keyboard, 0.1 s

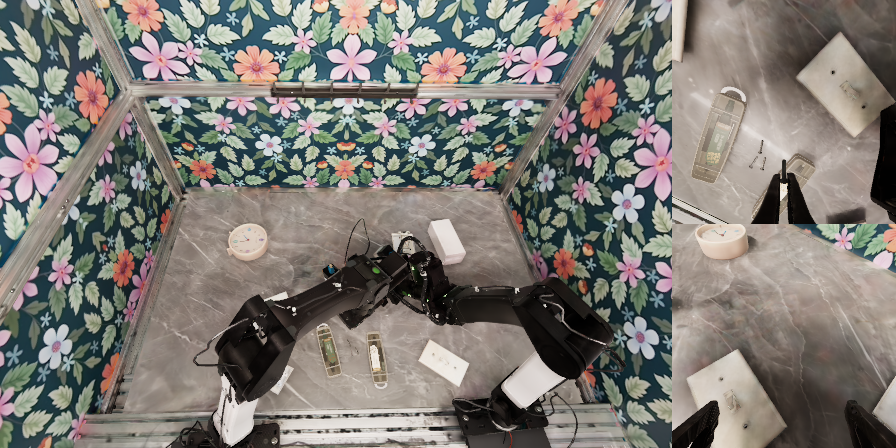R 131 837 476, -61 55 58, 67 -4 74, 91. L 56 813 354, -9 98 18, 77 -5 63, 5. Camera 923, 1 79 61, 100 -2 0

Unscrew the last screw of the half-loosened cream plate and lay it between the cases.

R> a2 s2 k1 q2 l1 x4 L> d1 f1 s11 i1 e2 j1 x5
